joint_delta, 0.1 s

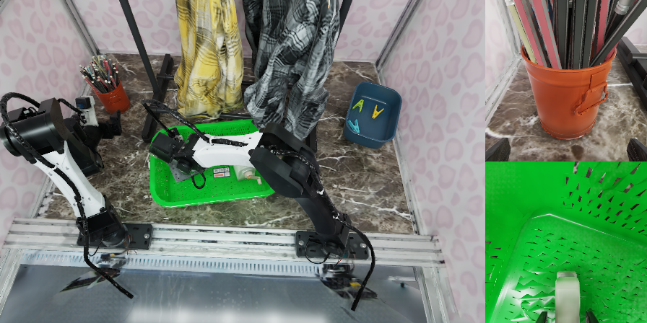R joints 68 124 90 -36 15 36, 219 127 29, 34 18 -92, 50 -86 2, 31. L joints 28 112 22 76 28 6, 389 424 72, 97 0 -23, 0 -100 1, 93. Camera -188 -47 857, 47 0 -88, 4 -100 2

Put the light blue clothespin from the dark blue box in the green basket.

R501453580376500500501 L500500500500500500501
